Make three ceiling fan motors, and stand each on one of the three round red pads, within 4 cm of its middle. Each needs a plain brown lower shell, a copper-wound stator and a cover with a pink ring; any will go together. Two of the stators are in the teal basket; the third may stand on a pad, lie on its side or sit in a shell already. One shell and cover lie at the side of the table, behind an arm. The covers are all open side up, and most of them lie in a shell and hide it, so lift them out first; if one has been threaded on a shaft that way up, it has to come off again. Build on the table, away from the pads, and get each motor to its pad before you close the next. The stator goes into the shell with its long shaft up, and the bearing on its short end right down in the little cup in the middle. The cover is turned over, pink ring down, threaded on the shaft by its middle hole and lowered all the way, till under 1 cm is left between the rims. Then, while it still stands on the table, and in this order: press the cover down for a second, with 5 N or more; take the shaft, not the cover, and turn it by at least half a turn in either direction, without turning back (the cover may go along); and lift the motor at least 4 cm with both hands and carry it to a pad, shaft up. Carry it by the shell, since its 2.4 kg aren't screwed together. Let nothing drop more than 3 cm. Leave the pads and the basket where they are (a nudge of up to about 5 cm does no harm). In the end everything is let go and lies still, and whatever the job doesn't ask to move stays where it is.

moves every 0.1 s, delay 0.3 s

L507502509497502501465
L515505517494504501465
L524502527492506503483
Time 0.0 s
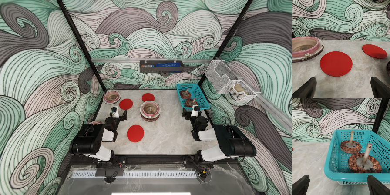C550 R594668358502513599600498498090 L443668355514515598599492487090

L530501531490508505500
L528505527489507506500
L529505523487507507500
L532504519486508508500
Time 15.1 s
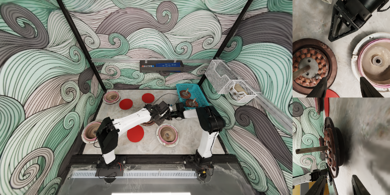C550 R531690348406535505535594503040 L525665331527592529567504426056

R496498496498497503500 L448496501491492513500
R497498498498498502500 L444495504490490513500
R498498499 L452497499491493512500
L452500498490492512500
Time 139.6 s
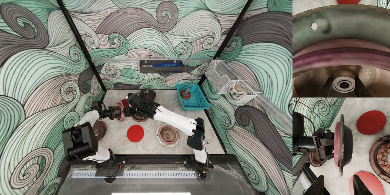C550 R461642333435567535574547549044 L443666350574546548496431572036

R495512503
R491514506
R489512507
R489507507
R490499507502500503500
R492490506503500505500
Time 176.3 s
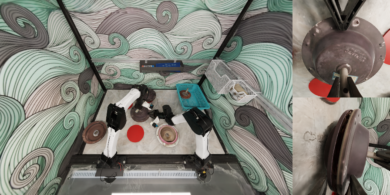C550 R503689355413538532463408511034 L487673356499600499477498403015

R499497500 L501499500500466498490
R498497500 L501499500500466498490
R498497500 L502499500500466498490
R499497500 L502499500500466498490
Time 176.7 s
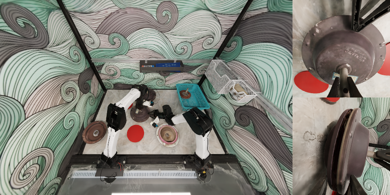C550 R503689355413538532463408510034 L487673357500600498506498400015

R499497500 L502499500500466498490
R499498500 L502499500500466498490
R499498500 L502499500501466498490
R499498500 L503499500501466498490
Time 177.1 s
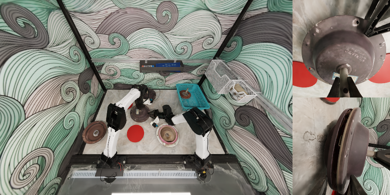C550 R503689355413538532463408510034 L487673358500600498534499406015

R499498500 L503499500501466498490
R499498500 L503499500501466498490
R499498500 L503499500501465498490
L503499500501466498490
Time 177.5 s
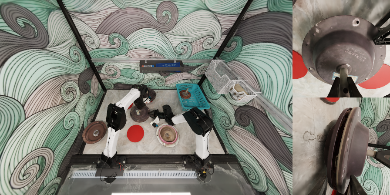C550 R503689355413538532463408510034 L487673359500600499560499420015

L503499501501466498490
L503499501501466498490
L504499501501466498490
L504499501501466498490
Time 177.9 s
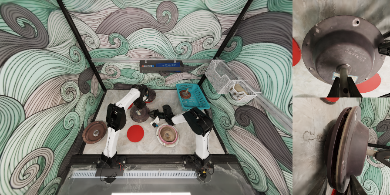C550 R503689355413538532463408510034 L487673360500600499578499438015

L504499501501466498490
L504499501501466498490
L504499501501466498490
L504499501501466498490
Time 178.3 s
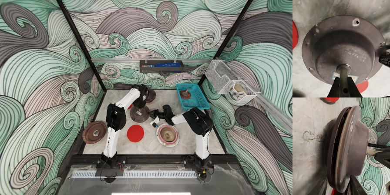C550 R503688355413538532463408510034 L486673360500600499594500467015

L504499501501466498490
L504499501502466498490
L504499502502466498490
L504499502502466498490
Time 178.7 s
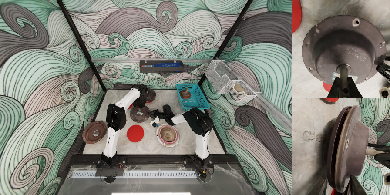C550 R503689355413538532463408510035 L485673361500600500600500496015

L505500502502465498490
L505500502502466498490
L505499502502466498490
L505499503502466498490
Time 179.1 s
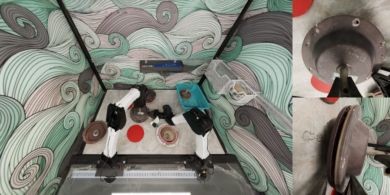C550 R503688355413538532463408510035 L484673361500600500598500521015

L505499503502466498490
L505500503502466498490
L505500503502466498490
L505500503502466498490
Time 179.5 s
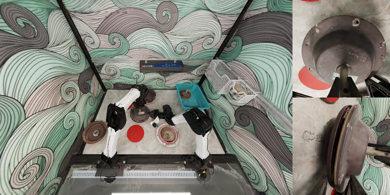C550 R503688355413538532463407510035 L482673361499600500585500552015

L505500503502466498490
L505500503502466498490
L505500504503466498490
L505500504503466498490
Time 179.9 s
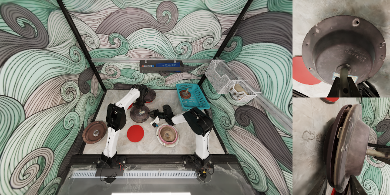C550 R503688355413538532463407510035 L481673360499600500567501575015

L505500504503466498490
L505500504503469498490
L505500504503471498490
L505500504503476498490
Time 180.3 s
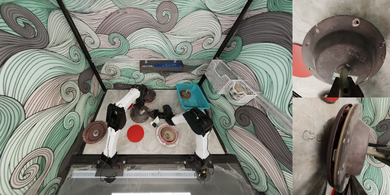C550 R503688355413538532463407510035 L480673360499600500542501591015

L505500505503480499490
L505500505503486499490
L505500505503490499490
L505500505503493499490
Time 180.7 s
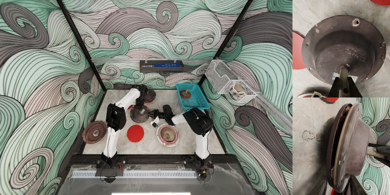C550 R503688355413538532464407510035 L480673359498600500521501598015

L505500505503495498490
L505500505503496498490
L505500505503496499490
L505500505503497499490
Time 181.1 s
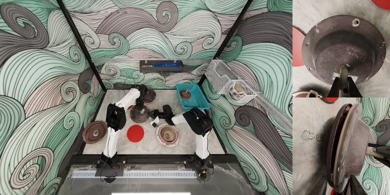C550 R503688355413537532464407510035 L480673359498600500516501599015

L504500505503498499490
L504500504502499499490
L503500503
L503500503
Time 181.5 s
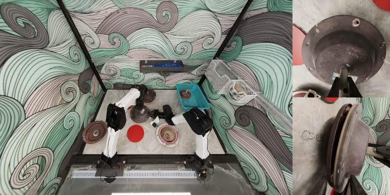C550 R503688355413537532464407510035 L480673359498600500514500599015

L503500503
L503500503
L503500503
L503500503
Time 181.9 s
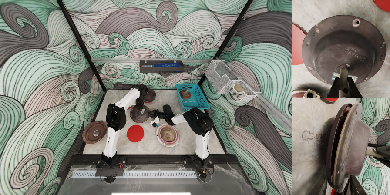C550 R503688355413538532464407510035 L480673359498600500512500599015

L503500503
L503500503
L503500503
L503500503
R500503500500500500506 L503500503502501499530
R500505500499500500506 L503500503502501499530
R500508500 L501491501501501499523
R501513500 L489483493496499503500
R501513500 L478481491495501503514
R501514501 L470487487494503503514
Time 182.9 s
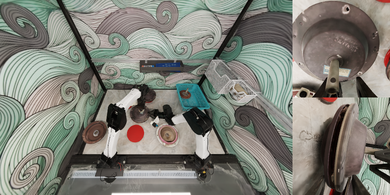C550 R503687355412536532465407508041 L484673362503600506514494599043

R502514501498501498500 L460500482493507501507
R502514501498501498500 L453500483495510497500
R502514501498501498500 L453497486500513492500
R503515501497502498500 L454497491504515490500
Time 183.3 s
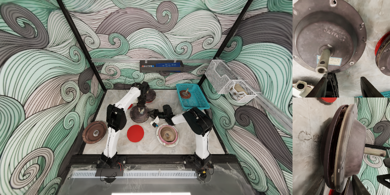C550 R503687355412535531465406508041 L484669364508599509517490598057

R503513501497502498500 L460502490507516488500
R503510501497502497500 L465506490508517487500
R503510501497502497500 L469509488510517487500
R503510501497502497500 L471509489512516487500
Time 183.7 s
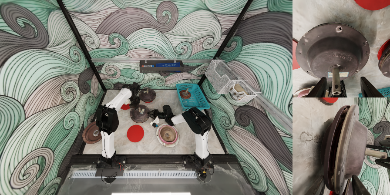C550 R502688355411534531466406507041 L473669363518598511524485596057

R503510501497502497500 L473509487514515487500
R503510500497502497500 L475508488516514487500
R504509500497502497500 L478508487517513487500
R504509500497502497500 L480507487518513487500
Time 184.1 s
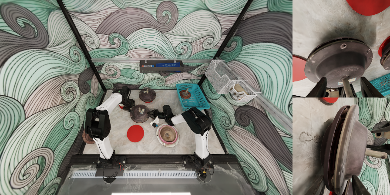C550 R502688355411534531466406506041 L463674361536591518534469589057

R504509500497502497500 L482507486519512488500
R504509500497502497500 L483506485520511488500
R504508499497502498500 L485505483521510489500
R503507499498501498500 L486503483522510489500
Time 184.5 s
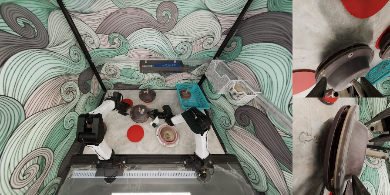C550 R502688355411535531466406507041 L457679358551581529537449578057

R503505499 L488502482523509490500
R502504498 L489500482523508490500
R502503499 L492500480524508491500
R501502499 L493498480525507491500
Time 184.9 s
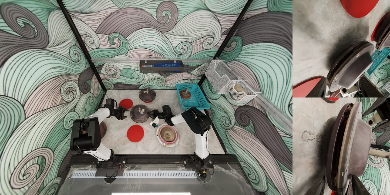C550 R503690355412537532464407509041 L452682353562568540535431563057

R501502499 L496497479525507491500
L497496479525506491500
L501495481524506492500
L504494482523506493500
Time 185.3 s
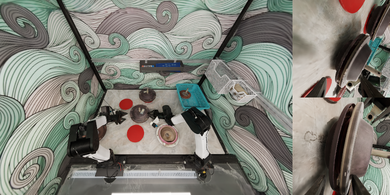C550 R503690355413537532464407509041 L450683347570552550530416544057

L510495489520506495500
L512497494515505496500
L510500498509503497500
L510503499504501497500
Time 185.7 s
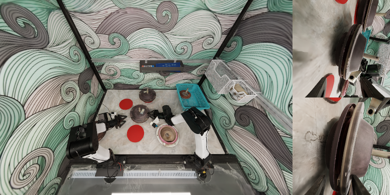C550 R503690355413537532464407509041 L451683342576535556526406523057

L508505500
L507507499498499498500
L505509499496498498500
L504510499496498499500
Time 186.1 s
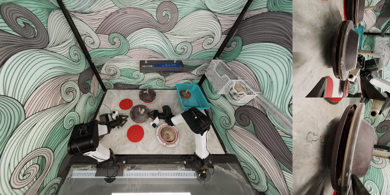C550 R503691355413537531464407509041 L455681343578527556525404512057

L503513499495497499500
L502513499494497500500
L499512497494496500500
L497511496494496500500
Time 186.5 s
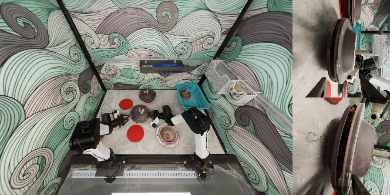C550 R503691355413537531464407509041 L458681345579525555524403510057

L496511496494496500500
L496512495494497500500
L496512494494497500500
L496513494494497500500
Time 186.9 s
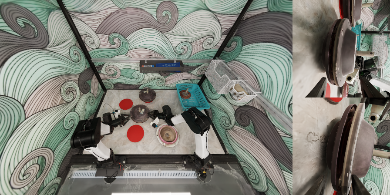C550 R503691355413537531464407509041 L459681346579525556524403509057

L496511494494497500500
L497508496496498500500
L498504498
L498502499
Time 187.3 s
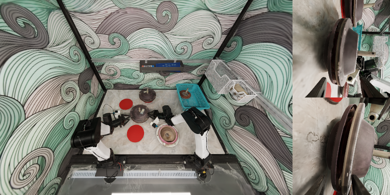C550 R503691355413537531464407509041 L459682345579526556524404512057

L499502499
hold
hold
hold
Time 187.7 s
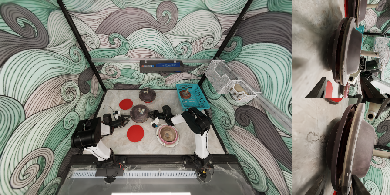C550 R503691355413537531464407509041 L458684344578528556524404514057

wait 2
R499499497 L499504500
R497499495 L498508500
R497498493 L501508501
R495495493 L505505503
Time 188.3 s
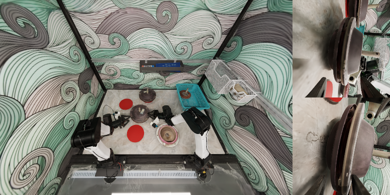C550 R503691355413537531464407509041 L458684344578528556524404515057

R495494495 L505499504504501501500
R495494496 L503497505504501501500
R496494497 L503495504504501501500
R497494497 L503496503503501501500
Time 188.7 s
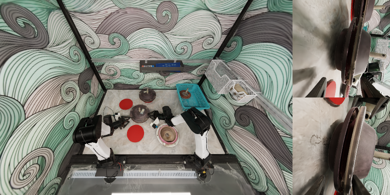C550 R503691353413537532463407509041 L458688344577529556523404519057

R497494498 L503496503503501501500
R497494497 L503496503503501501500
R497494498 L502496502
R498494499 L501497502
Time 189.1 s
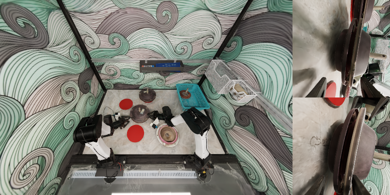C550 R502691353413537532463407509041 L458688344577529556523404518057

R500494501 L504498505
R501496502 L509498507
R501498502 L512499510
L511500512
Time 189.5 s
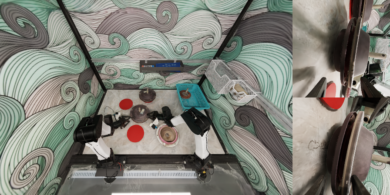C550 R501690352413537531464407509041 L459687344577529556524404516057

L506500511501499500483
L501499509501498500483
L498498506501498500490
L498498505
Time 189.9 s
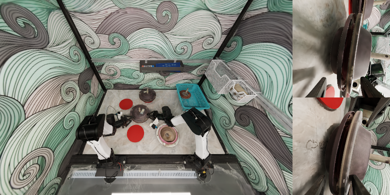C550 R502690352413538531463407509041 L463688346578529555524404515049

L499499503
L499499503
L499500503
L499500502
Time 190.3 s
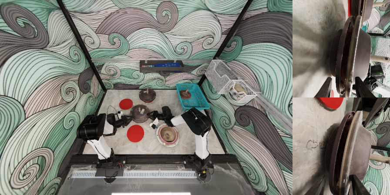C550 R502690352413538531463407509041 L463688347578529556524404515040

R500499500500500501460 L500500501500500500460
R499499500500500501460 L500500500500500500460
R500501499499500500475 L500500499499500499477
R500502500499500500475 L500499499499501499477
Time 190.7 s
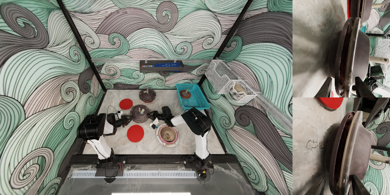C550 R502690352413537531464407509033 L463687348577528557524404515032

R500502500500500500475 L500500499500501499477
L501500499
hold
R500497500 L501495499
R500492499 L500490499
R500488499 L501485499
R501483500 L501481499
R501479500 L501477499
